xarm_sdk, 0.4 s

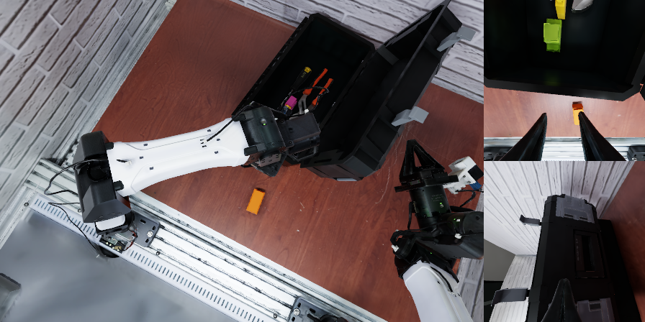R 434 -245 228, 83 56 -2, -2 0 -100, 0. L 300 35 126, 15 3 -99, -5 -100 -4, 43. Camera 143 3 754, 20 10 -97, 44 -90 -1
right.set_servo_cartesian([433.9, -244.7, 227.5, -90.9, 0.4, -56.3])
right.set_gripper_position(0)
left.set_servo_cartesian([299.6, 34.5, 126.0, -177.7, -8.4, -3.4])
left.set_gripper_position(404)

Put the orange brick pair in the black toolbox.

right.set_servo_cartesian([433.8, -244.7, 227.6, -91.0, 0.4, -56.2])
left.set_servo_cartesian([238.7, 12.0, 118.5, -179.3, -12.9, 2.7])
left.set_gripper_position(468)
